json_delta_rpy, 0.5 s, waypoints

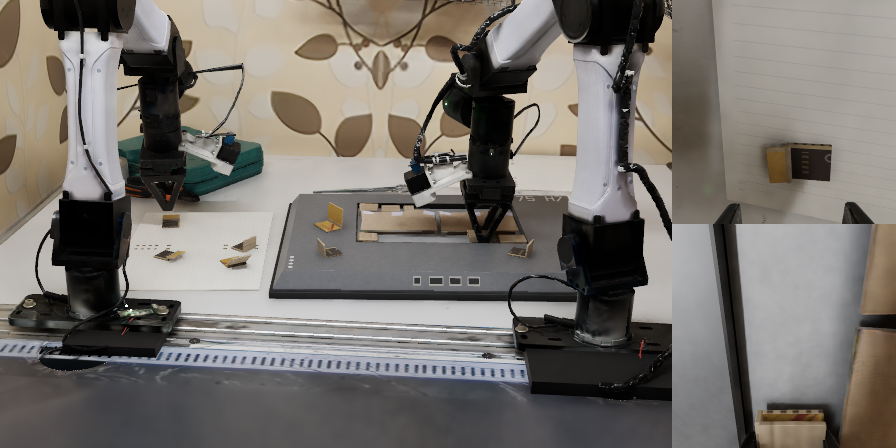R 258 -177 45, 1 2 -100, 100 8 1, 26. L 344 307 52, 16 4 -99, -97 -19 -16, 49. Camera -973 -93 534, 93 10 -37, 10 -99 0

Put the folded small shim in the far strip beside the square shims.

{"right": {"position": {"x": -1.0, "y": -6.0, "z": -5.5}, "rotation": {"roll": -2.3, "pitch": 0.6, "yaw": 0.0}, "grip": 0.26}, "left": {"position": {"x": -0.1, "y": -0.1, "z": -0.2}, "rotation": {"roll": 0.0, "pitch": 0.1, "yaw": 0.0}}}
